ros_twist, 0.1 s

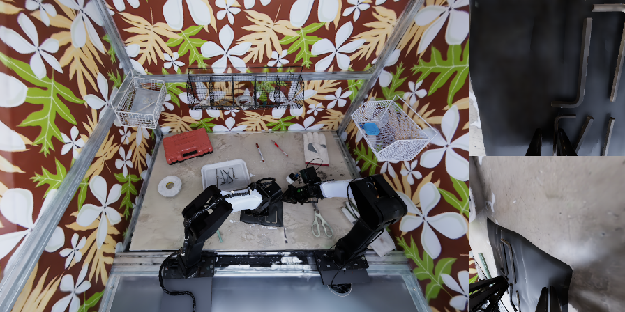R 276 -120 17, 13 69 -72, -11 -71 -70, 0. L 218 16 20, 19 0 -98, -17 -99 -3, 15. Camera -118 114 892, 61 -1 -79, -5 -100 -2

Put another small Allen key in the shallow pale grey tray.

right_twist: {linear: {x: 0.000, y: 0.000, z: 0.000}, angular: {x: 0.00, y: 0.00, z: 0.00}}
right_gripper: {position: 0.000}
left_twist: {linear: {x: -0.001, y: -0.004, z: -0.004}, angular: {x: 0.00, y: 0.00, z: 0.00}}
left_gripper: {position: 0.000}
